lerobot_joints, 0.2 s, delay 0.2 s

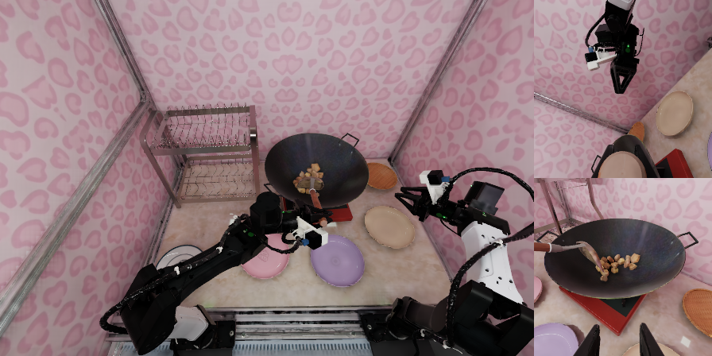R joints -37 71 61 -36 -68 -43, 319 -347 290, 75 59 -28, 62 -79 -2, 30. L joints -47 81 57 21 37 62, 224 -82 329, 11 -99 -5, -51 -1 -86, 18. Camera -96 80 871, 66 0 -75, -3 -100 -3
{"right_j1.pos": -36.5, "right_j2.pos": 70.7, "right_j3.pos": 60.6, "right_j4.pos": -35.7, "right_j5.pos": -67.6, "right_j6.pos": -42.8, "right_grip.pos": 32, "left_j1.pos": -47.4, "left_j2.pos": 80.5, "left_j3.pos": 56.6, "left_j4.pos": 20.7, "left_j5.pos": 37.0, "left_j6.pos": 62.1, "left_grip.pos": 19}

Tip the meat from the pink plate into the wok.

{"right_j1.pos": -36.5, "right_j2.pos": 70.7, "right_j3.pos": 60.6, "right_j4.pos": -35.7, "right_j5.pos": -67.6, "right_j6.pos": -42.8, "right_grip.pos": 33, "left_j1.pos": -49.3, "left_j2.pos": 77.6, "left_j3.pos": 59.4, "left_j4.pos": 13.0, "left_j5.pos": 35.5, "left_j6.pos": 57.4, "left_grip.pos": 0}
